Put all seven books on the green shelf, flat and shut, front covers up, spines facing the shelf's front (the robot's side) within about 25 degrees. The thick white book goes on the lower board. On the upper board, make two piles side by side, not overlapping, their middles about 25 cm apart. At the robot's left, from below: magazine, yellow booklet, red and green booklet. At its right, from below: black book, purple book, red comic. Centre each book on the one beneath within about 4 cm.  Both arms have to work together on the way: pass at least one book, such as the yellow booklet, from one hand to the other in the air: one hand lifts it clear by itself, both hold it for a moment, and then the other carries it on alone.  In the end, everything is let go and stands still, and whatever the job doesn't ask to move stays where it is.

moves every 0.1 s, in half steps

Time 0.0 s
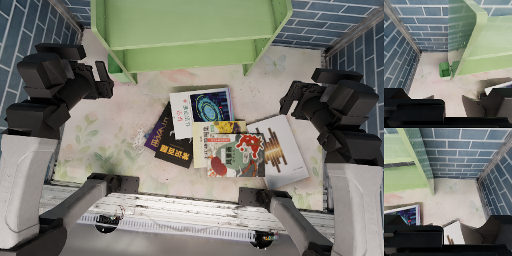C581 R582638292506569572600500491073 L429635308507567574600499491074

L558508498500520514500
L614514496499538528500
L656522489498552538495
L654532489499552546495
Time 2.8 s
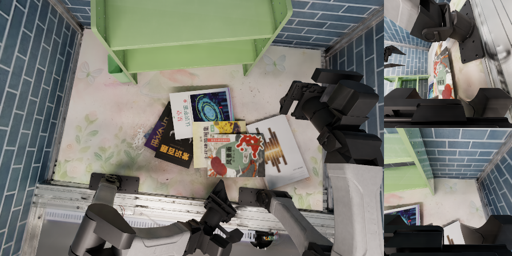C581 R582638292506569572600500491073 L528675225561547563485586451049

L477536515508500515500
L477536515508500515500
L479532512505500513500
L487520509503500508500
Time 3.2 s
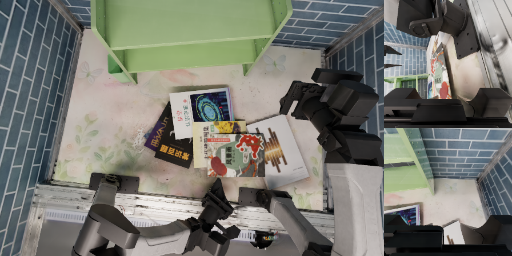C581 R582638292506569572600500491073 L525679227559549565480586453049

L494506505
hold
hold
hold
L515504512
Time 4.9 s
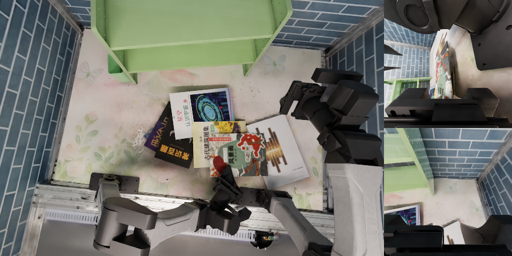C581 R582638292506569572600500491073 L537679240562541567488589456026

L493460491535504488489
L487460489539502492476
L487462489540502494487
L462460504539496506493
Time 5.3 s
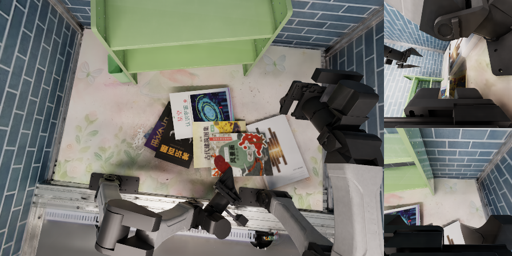C581 R582638292506569572600500491073 L537671240567519571501596472003

L439460515538492518500
L425462534524490532500
L427452546510492539500
L457442531498496514500
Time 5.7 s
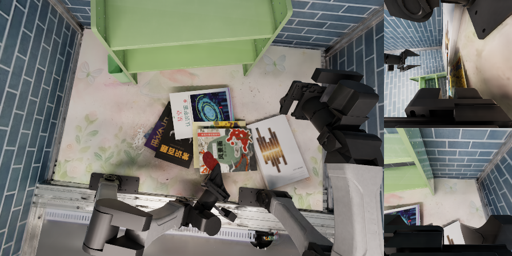C581 R582638292506569572600500491073 L525669244561525576478597486003

L486448520493496491498
L500476504493498489498
L503486494495502492498
L503482494495502490498
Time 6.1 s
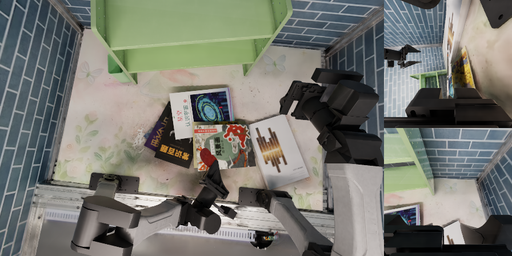C581 R582638292506569572600500491073 L524667246559526577479596484002

L505482493495502490498
L504480496497502492498
L504482496497502492498
L502486498
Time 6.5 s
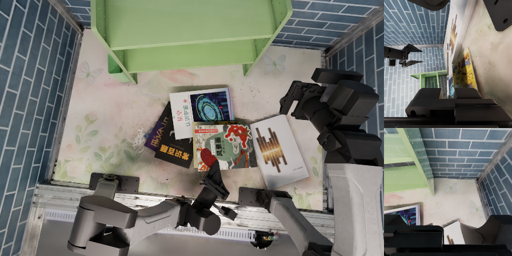C581 R582638292506569572600500491073 L524666246560525576481597483002

L502494498
hold
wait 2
L492514505500500498498
L485526510499502494498
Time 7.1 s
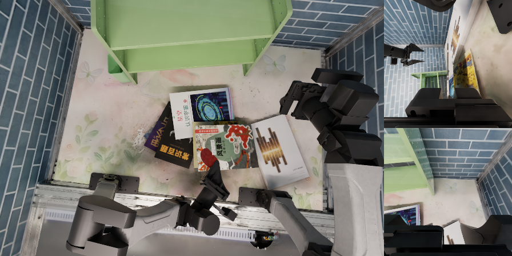C581 R582638292506569572600500491073 L524665246562523575486597482002

L479538510
L481548510503502506498
L487552509505502510498
L491556509505500511498
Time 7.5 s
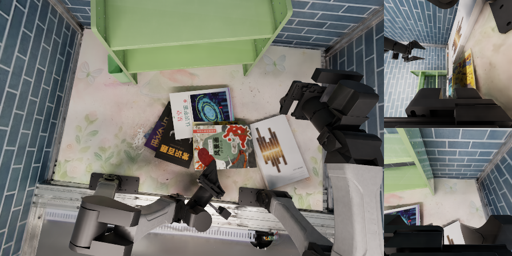C581 R582638292506569572600500491073 L522668247564520574493598480002

L493550507506500515498
L495536507506500515498
L496526504491498511514
L496526504479498510507
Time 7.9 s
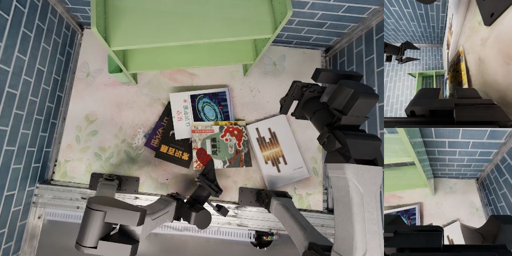C581 R582638292506569572600500491073 L519674247562526574482596481008

L502516504466496500512
L516492500458492482500
L524490497453492477512
L523496493453492479506
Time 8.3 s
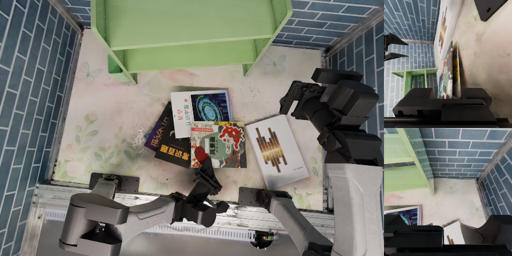C581 R582638292506569572600500491073 L517675248558541571480591464021

L523500491452492481511
L523500491452492481507
L526500477464496482506
L526500461476498484500
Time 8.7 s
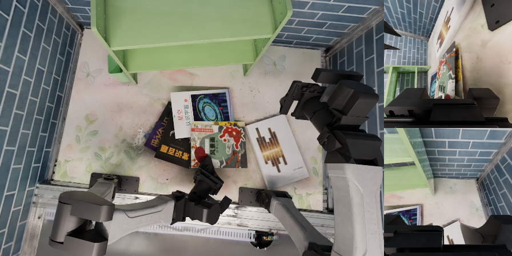C581 R582638292506569572600500491073 L517676247556551565487584447030

L523502453485500490500
L520500447491500493500
L518500448493500495506
L517502452497498494506
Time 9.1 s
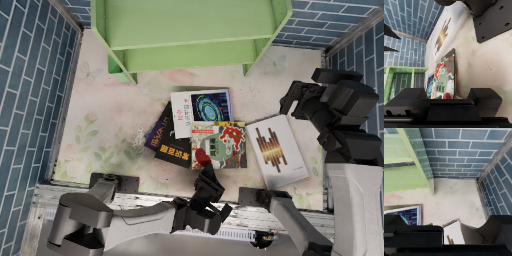C581 R582638292506569572600500491073 L519675240559552562488581443035

L501508470504498500507
L482514484513498505505
L467522496519500510508
L454530501522500514505
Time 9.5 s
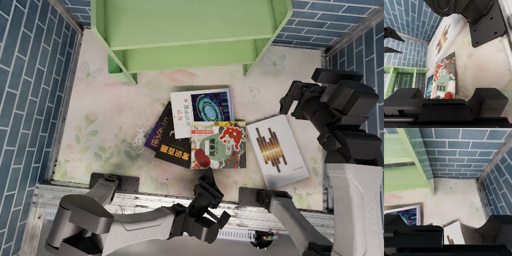C581 R582638292506569572600500491073 L517676236560549563490583445044

L446530504524502516508
L448524504526502515505
L464514504520502514500
L480506504515500510500
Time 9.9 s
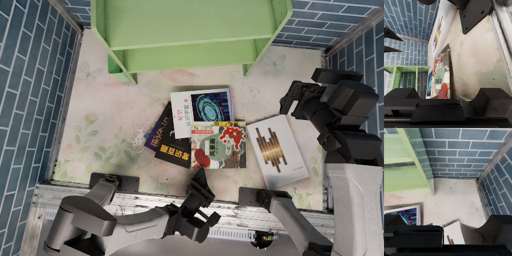C581 R582638292506569572600500491073 L511679236559547566485586452050

L492500503509500505500
L494502503507500505500
L494504501507500505500
L494504501507500505500
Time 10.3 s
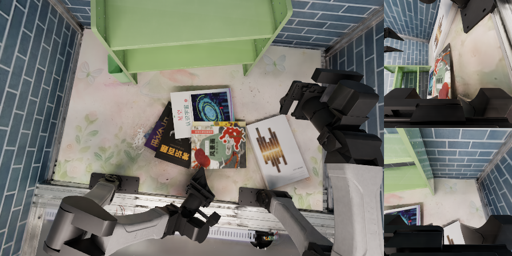C581 R582638292506569572600500491073 L510678237558546567485587454050

L494506501505502506500
L496506500505502506500
L496508500
L500506500
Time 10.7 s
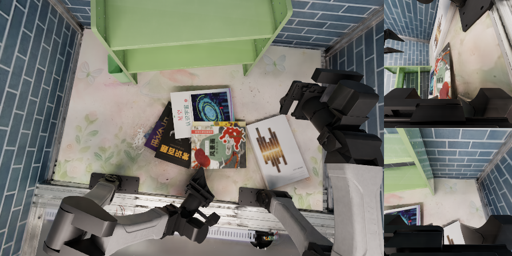C581 R582638292506569572600500491073 L510678237558545568484588456050

L500506500
L498506500
L498506500
L498506500
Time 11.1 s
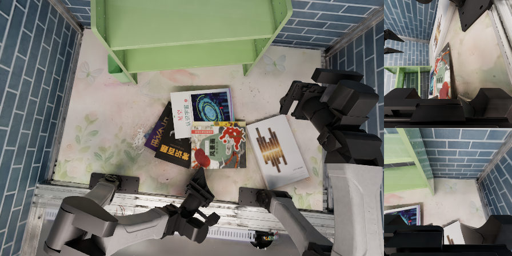C581 R582638292506569572600500491073 L510678237558545568483588456050

hold
hold
hold
hold
L513504513
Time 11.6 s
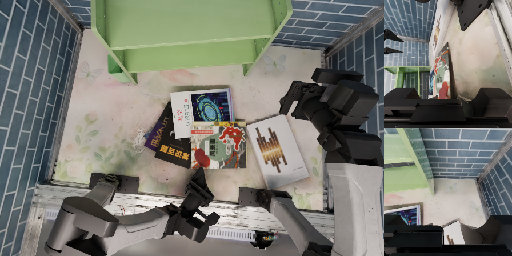C581 R582638292506569572600500491073 L510679237558545568483588456050

L525508525498504500500
L530510533
L529512541501504506500
L530512539501504508500
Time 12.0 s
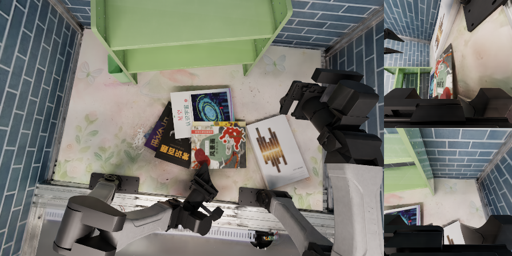C581 R582638292506569572600500491073 L514680241559544568485589456050

L532510535499504508500
L538504534498504504500
L548496533
L545490521496504496500
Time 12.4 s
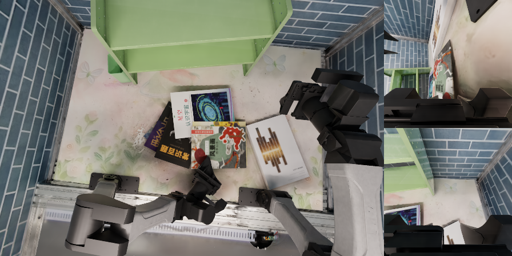C581 R582638292506569572600500491073 L517682247558545568482588457050

L531492511
L526476501506506497484
L526460499513506495484
L524448499521506494479
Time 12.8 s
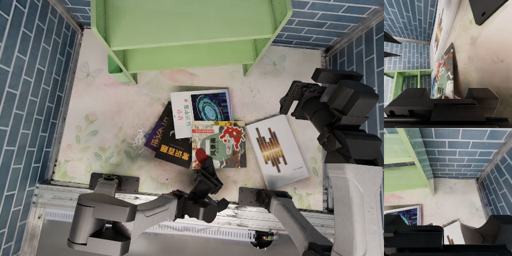C581 R582638292506569572600500491073 L519680248560542568483590460027

L516444502528502497488
L510442501532502500476
L504448502532500500485
L487424509532500497490
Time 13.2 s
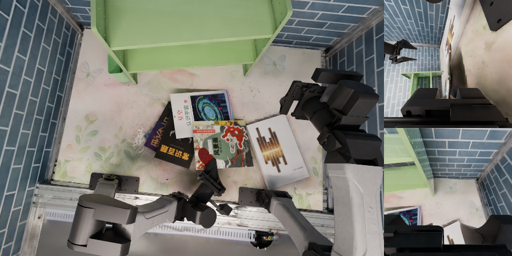C581 R582638292506569572600500491073 L522672248563530572486595473008

L472404517531500491493
L459372527531498487494
L454338535532494484494
L447318546527492487494
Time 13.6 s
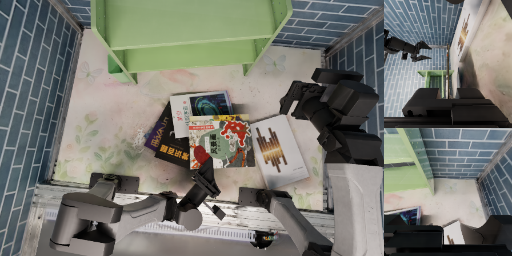C581 R582638292506569572600500491073 L517656250567514573493599488006

L440316557521490492494
L431318568515488494494
L431320566509492493494
L438316563507494491494
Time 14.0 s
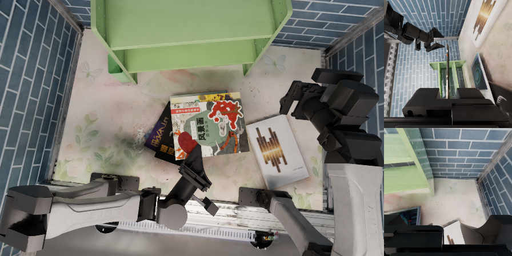C581 R582638292506569572600500491073 L505633260560512579487599495006

L446298560504498481494
R447512490506512515500 L446286558506500477494
R395526477510522533500 L440286559506500477494
R357544457511532549495 L432296558506500479494
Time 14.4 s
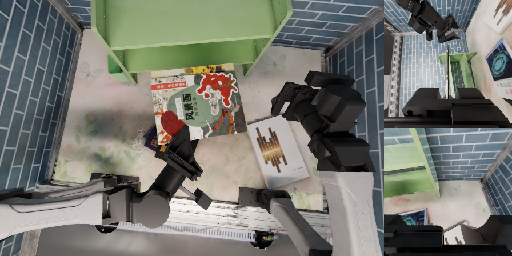C581 R571637291502564576599509490071 L496608271556511582487599495006

R353560448509542559495 L426304556506500479494
R363564441507548568500 L409322552508500479494
R372564435508552574500 L397336548508500481494
R387562428507552580495 L380362543508498483494
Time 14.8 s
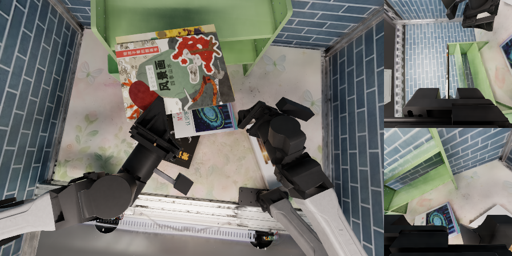C581 R544645281491557581588542480066 L482588282551512585488599494006

R399560426507552584495 L373380538510498481494
R422558426504550588494 L371404530510498483494
R434556427502546588500 L372420522510500485494
R453562435499542587500 L377430515513502487494
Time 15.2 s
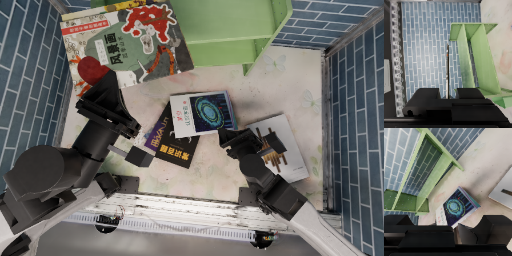C581 R526652267479547586558577472059 L459582292542512590491599491006

R462566444499538583500 L382432511515504486494
R485582473496532559500 L390434504515508488494
R500590498496526537500 L398438501515510490494
R512596515494520515500 L407436498515514494494
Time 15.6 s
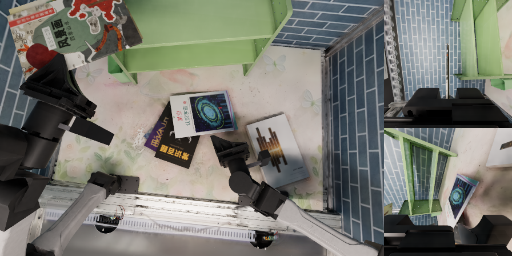C581 R519659264475536590524592470059 L433582300531512594497599488006

R513604513492512499500 L417434497518516496494
R515582506491506493500 L425434498520518498494
R518560500493504489500 L432436503518518502494
R517538494493502493500 L473440493517520504494
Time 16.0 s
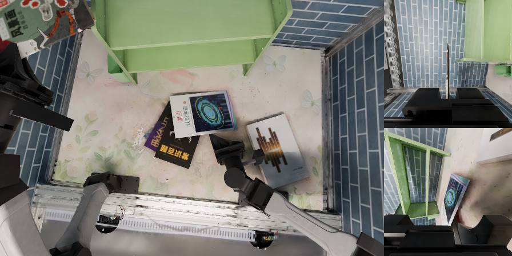C581 R519667266477537590522592468059 L412582305526511596502599488006

R513532495495502492500 L514440480517522504494
R513532493495502492500 L535434472519520508494
R515532492493502493500 L531430468521516508494
R513526495495502494500 L521430470521510508494
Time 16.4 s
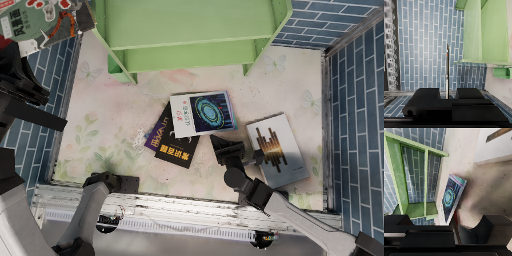C581 R520669265478538590523591467059 L414582306533511594503599488006

R508516497 L517430470521506508495
R506512497 L513442472517502508494
R504504500 L508462479511500505494
L501484490
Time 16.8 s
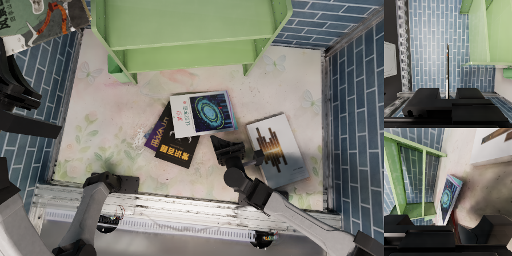C581 R521671265478540589524591466059 L416573302535504593500600496006

hold
L495510507
L495510507
L495510507
L495510507
L496508504
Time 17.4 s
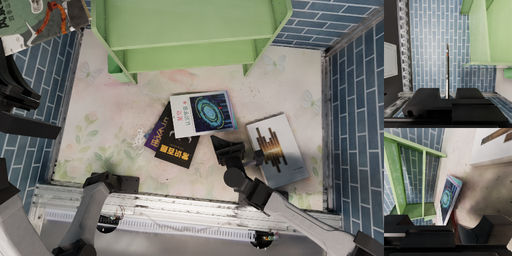C581 R521671265479540589524591465059 L416572302536503593499600497006

L496508504
L496506502
L498506502
L498506502
R497510528500496500500 L498506502
R496518557 L500506502
R488528558498490496500 L500504502
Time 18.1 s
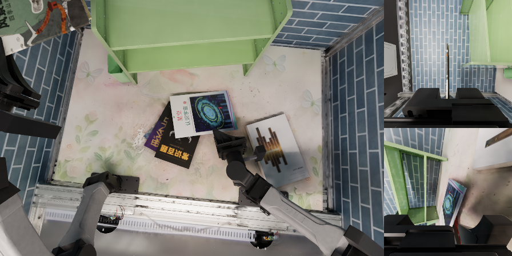C581 R523672272482538591520592466059 L416573302536503593499600497006

R475528543495484492500 L500504502
R464512538498482496500 L500504502
R459496547500484500500
R454482555504488504500
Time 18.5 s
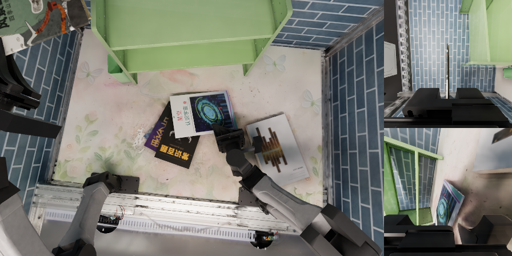C581 R522678278482542589524589463059 L416573302535504594499600496006

R454480557504488504500
R460482541504490504500
R468482524504490504500
R473472515509492511478
